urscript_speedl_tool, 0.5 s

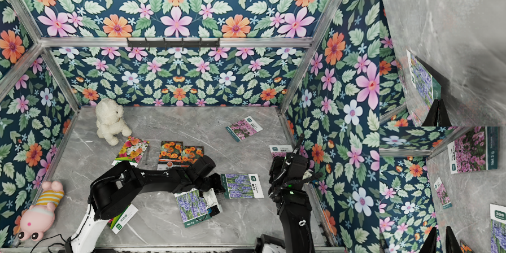R 331 711 414, 21 54 81, -14 84 -52, 14. L 136 853 360, 74 67 3, -67 74 -6, 3. Camera 885, 0 77 63, 100 0 0

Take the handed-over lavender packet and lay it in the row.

speedl(in_tool([-0.027, 0.008, -0.007, 0.04, -0.11, -0.08]), a=5) # right
rq_move(215) # right
speedl(in_tool([-0.018, -0.004, -0.053, -0.02, -0.14, -0.11]), a=5) # left
rq_move(255) # left
